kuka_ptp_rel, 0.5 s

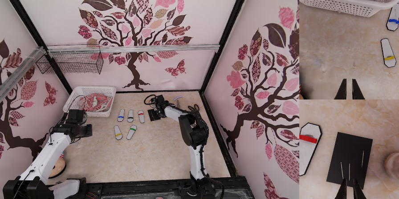R joints 21 120 83 -24 -2 -3, 463 -121 46, 45 20 -87, 41 -91 0, 13. L joints -3 69 55 -49 -4 -8, 284 304 154, 46 6 -89, 11 -99 -1, 12. Camera -128 -49 894, 66 -3 -75, -4 -100 0

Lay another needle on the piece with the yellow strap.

R: GRIP(11.8)
L: PTP_REL {A1 0.38, A2 -0.10, A3 -0.04, A4 -0.08, A5 0.28, A6 0.44}
L: GRIP(12.0)
